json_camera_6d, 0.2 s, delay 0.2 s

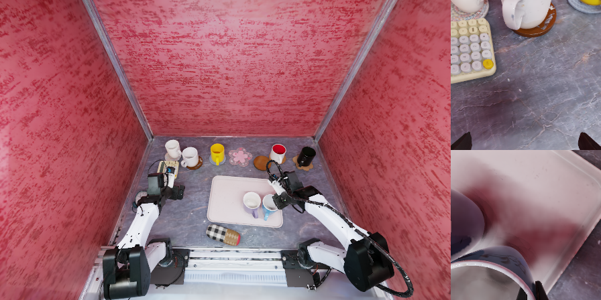R 249 241 885, -21 32 93, 87 -38 32, 8. L -255 186 914, 14 -6 99, 98 15 -13, 91. Camera 928, 0 -64 -76
{"right": {"position": [0.249, 0.241, 0.885], "rotation": [-0.449, -0.872, 0.196, 0.869, -0.375, 0.322], "gripper": 0.008}, "left": {"position": [-0.255, 0.186, 0.914], "rotation": [0.136, -0.988, -0.076, 0.981, 0.145, -0.131], "gripper": 0.091}}

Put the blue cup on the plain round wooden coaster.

{"right": {"position": [0.251, 0.228, 0.871], "rotation": [-0.439, -0.875, 0.203, 0.877, -0.369, 0.307], "gripper": 0.000}, "left": {"position": [-0.255, 0.186, 0.914], "rotation": [0.135, -0.988, -0.076, 0.981, 0.144, -0.132], "gripper": 0.092}}
